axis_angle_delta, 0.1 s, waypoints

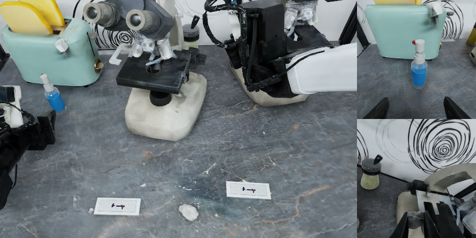R 506 -171 199, 96 -12 -26, 1 -89 46, 23. L 393 327 76, 97 -7 -23, -7 -100 1, 72. Camera -59 3 553, 66 -1 -75, -4 -100 -2

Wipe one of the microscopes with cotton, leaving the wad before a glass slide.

right position: -0.2 -2.0 0.3; rotation: -0.16 -0.68 -0.72 1.2; gripper: 1.5
left position: 0.0 0.0 0.0; rotation: -0.81 -0.28 -0.52 0.3; gripper: 7.2
